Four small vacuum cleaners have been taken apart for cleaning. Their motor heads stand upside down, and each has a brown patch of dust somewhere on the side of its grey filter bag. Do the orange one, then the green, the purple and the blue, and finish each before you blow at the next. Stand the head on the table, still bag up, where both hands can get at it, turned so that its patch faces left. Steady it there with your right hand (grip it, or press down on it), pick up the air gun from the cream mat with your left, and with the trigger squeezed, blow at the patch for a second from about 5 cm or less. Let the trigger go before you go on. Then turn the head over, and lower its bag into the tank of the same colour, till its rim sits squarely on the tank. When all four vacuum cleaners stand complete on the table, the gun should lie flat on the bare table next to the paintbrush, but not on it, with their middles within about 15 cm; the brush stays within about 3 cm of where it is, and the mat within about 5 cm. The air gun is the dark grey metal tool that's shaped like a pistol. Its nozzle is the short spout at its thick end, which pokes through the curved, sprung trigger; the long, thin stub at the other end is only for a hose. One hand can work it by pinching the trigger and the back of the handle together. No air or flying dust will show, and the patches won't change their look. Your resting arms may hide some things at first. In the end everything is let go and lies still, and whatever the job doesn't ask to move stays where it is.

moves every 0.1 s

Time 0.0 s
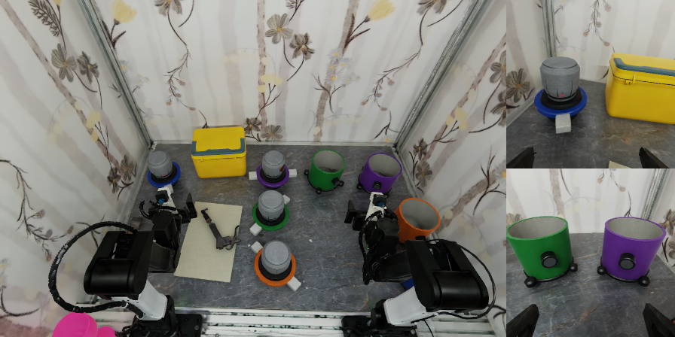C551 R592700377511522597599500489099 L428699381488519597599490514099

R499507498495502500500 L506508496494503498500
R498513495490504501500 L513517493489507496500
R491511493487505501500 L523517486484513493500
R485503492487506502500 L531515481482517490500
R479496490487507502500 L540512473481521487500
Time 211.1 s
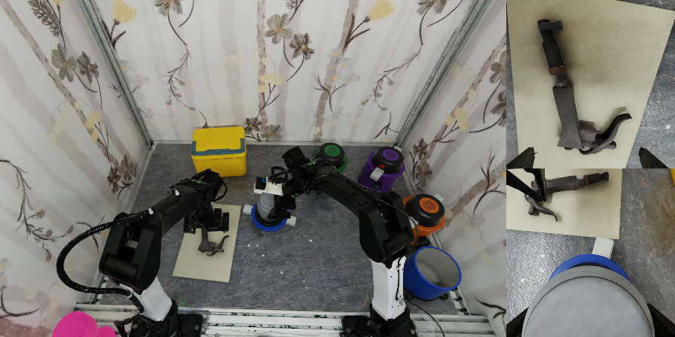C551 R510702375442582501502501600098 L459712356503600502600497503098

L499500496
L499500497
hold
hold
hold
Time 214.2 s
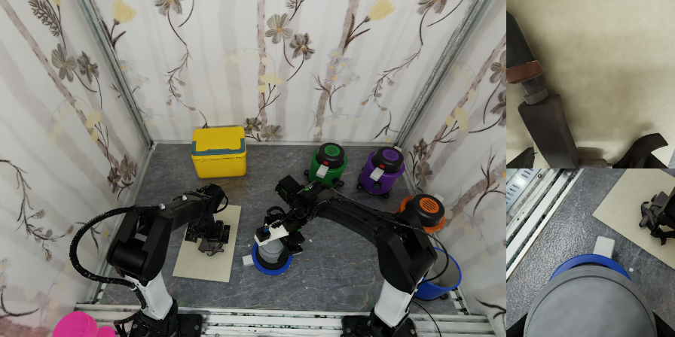C551 R511702337451583473452501588088 L458726353502600499600498493098

R498501500500499502490 L501499503
R499502498 L501499503
R499502498 L501499502
R499502499
R499502499 L499500498
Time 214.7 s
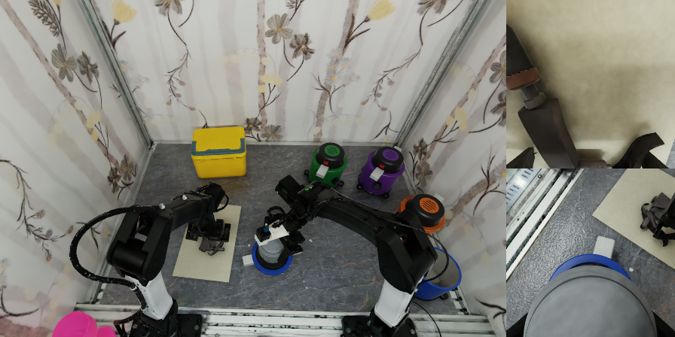C551 R511702337451582472453501588088 L459726355502600501600498493098

R499502499 L499500497
R499502499 L499500497
L499500497
L499500497
L499500497
L499500497
L499500498
L499500498
L499500498
hold
L500500499499499500460
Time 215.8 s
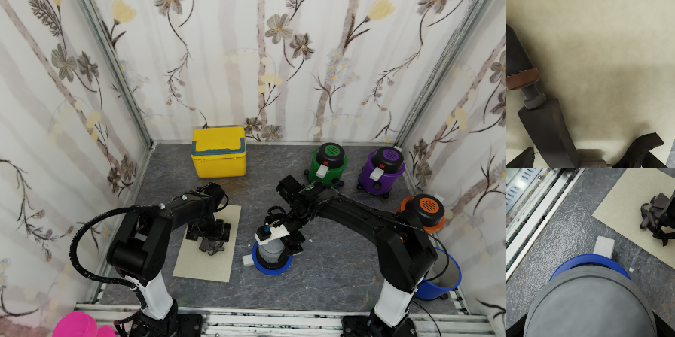C551 R511702337450582472453501588088 L459726355502600501600498493093

L500500499499500500460
L499500499499500500460
L500500499499500500467
L501500498499501500476
L501500498499501499477
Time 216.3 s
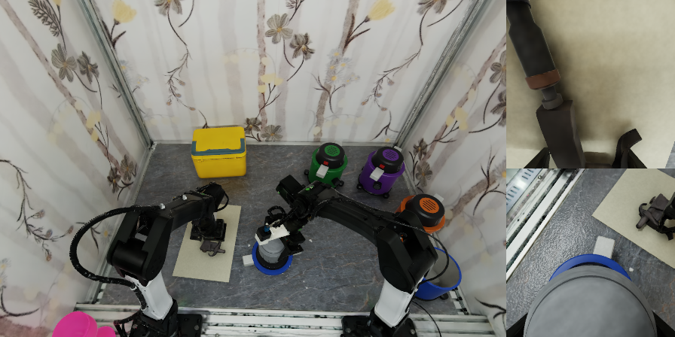C551 R511702337450582472453501588088 L459726355502600502600498494069

L501500498499500499477
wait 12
R499502499500499501514 L498491493497501501490
R499502500500499501512 L497481487495501501490
R499501500500499501510 L513461496496493488490
R499498499 L530442510500485475490
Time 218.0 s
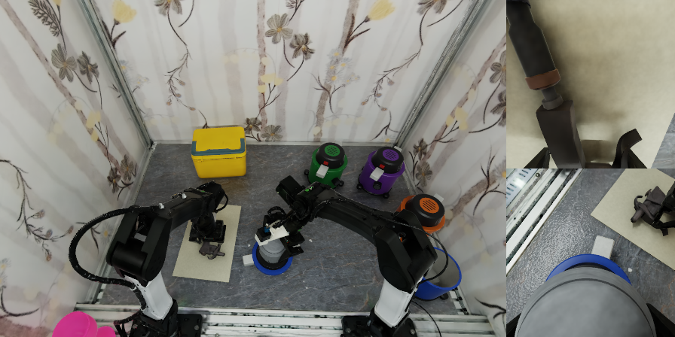C551 R511703337449582473452500588098 L460721351506600493600494497069

R500497499 L542434525503475462490
R500497499 L547436533503469455490
R502494497498500499500 L548444532498467451490
R504490496 L550448533495467448490
R507481496497500498500 L551445537494468447490
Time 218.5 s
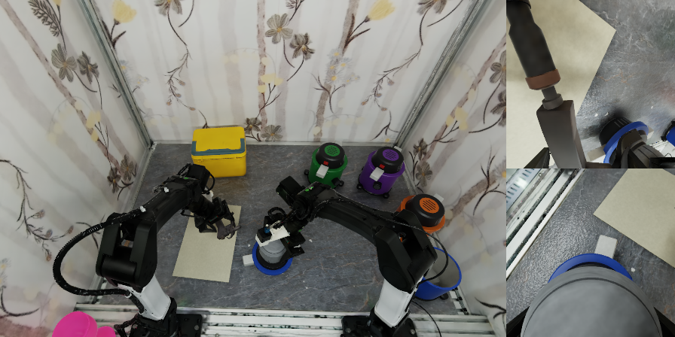C551 R512703336451582471452502588098 L474705360554584501578450537069

R508471498 L549441539495470446490
R509457500 L543443534495476450490
R511448501 L538442530495480453490
R503439524507504514500 L531445527498486461490
R495433544515507527500 L525448523501490467490
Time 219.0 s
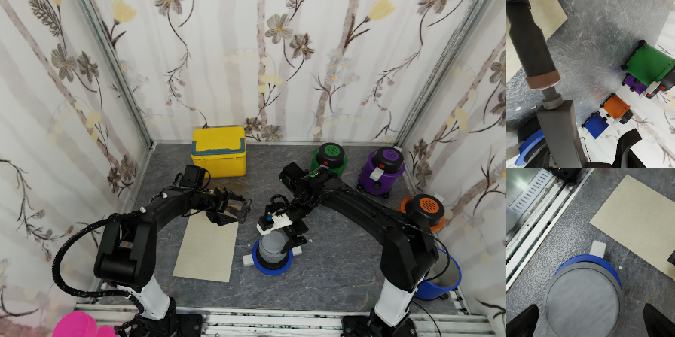C551 R512689341446580474453498588098 L486697368584553514532433567069

R494444552518509534500 L518454517505495475490
R492454555520509537500 L513461512506498481490
R490466548519507535500 L510466508508500486490
R491475543518506532500 L507470506510502490490
R490478539518505529500 L506474504511502492490
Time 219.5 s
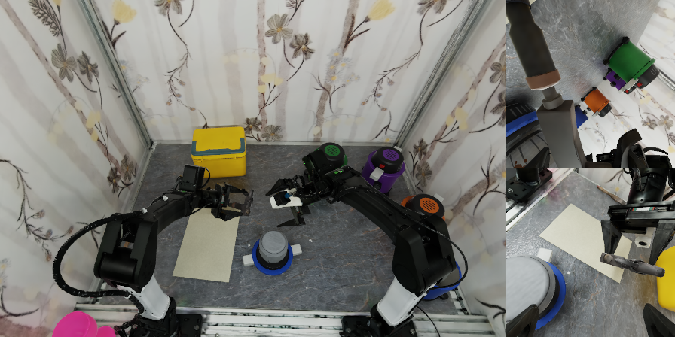C551 R511682359419558494471468590098 L489692371589542517518433572069

R491477536518505528500 L505475503511503493490
R491477531518504526500 L505476503511503493490
R491478527518503524500 L504477503511503494490
R492480524518502522500 L503480504510502496490
R493484523517502521500 L502487504508501497490
